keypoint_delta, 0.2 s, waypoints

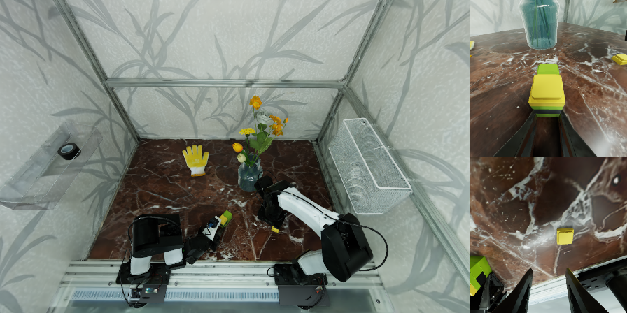R 143 808 299, -1 100 -6, 86 -2 -51, 48. L -70 874 303, 55 41 73, 80 0 -60, 31. Camera 886, 0 77 64, 100 0 0

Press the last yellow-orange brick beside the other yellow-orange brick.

R524503493498499515510501518 L500500500490504505510504491
